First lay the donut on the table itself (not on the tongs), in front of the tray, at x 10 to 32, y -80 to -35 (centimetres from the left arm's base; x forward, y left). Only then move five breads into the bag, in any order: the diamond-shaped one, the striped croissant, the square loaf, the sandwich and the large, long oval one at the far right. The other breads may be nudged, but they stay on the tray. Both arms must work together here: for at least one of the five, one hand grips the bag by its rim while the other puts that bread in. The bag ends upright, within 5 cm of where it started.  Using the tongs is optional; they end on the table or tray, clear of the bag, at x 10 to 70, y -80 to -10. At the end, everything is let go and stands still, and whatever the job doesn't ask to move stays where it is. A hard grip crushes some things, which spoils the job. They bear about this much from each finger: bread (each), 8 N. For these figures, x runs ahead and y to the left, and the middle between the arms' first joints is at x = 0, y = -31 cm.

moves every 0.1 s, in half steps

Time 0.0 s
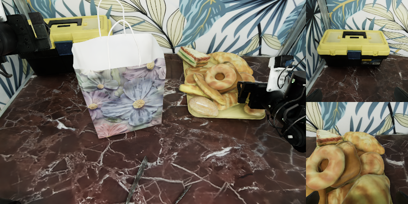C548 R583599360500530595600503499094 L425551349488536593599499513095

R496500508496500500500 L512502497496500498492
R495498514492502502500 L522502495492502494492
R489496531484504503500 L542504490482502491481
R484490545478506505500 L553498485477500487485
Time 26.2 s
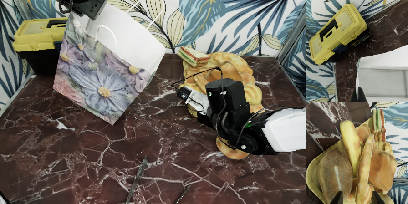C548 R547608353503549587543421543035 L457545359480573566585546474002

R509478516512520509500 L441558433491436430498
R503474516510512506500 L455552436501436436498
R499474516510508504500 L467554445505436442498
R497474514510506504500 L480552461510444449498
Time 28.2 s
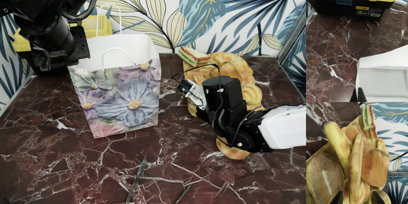C548 R548605355509544589549420535035 L447569343482580558596502527002

L496498498
hold
R503510512496502500500
R503518524496504498500
R508530540494508496500
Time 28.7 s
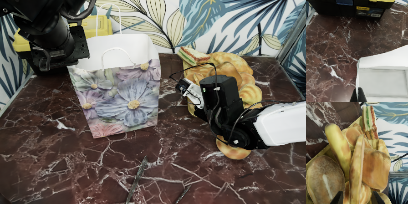C548 R547605356509545589548420535035 L447569343482580558596502527002

R512536547492510496500
R518530547494512498500
R520522541496510500500
R517516531496508500500
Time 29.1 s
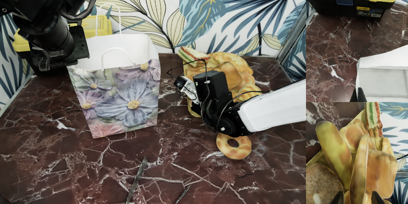C548 R549611364515548587548420536035 L447569343482580558596502527002

R517516527496508500500
R515516525496506500500
R515518523496506500500
R513516513496504500500
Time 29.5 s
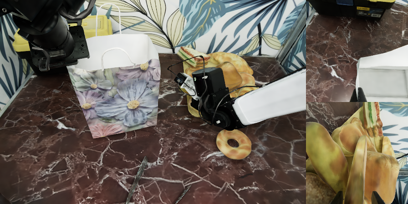C548 R550612369518548586549420534035 L447569343482580558596502527002

R510512506
R508508500
R508508500
R508508500
R508506500
R508506500
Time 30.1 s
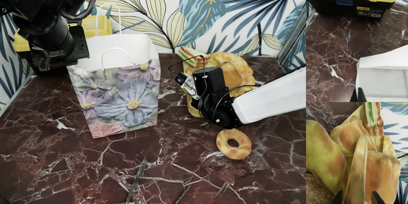C548 R551613369518548586549420535035 L447569343482580558596502527002

R504506498
R502506498
R502506496
R502506496
R502504496
R502504496
R502504496
R502504496
R502504496
R502504496
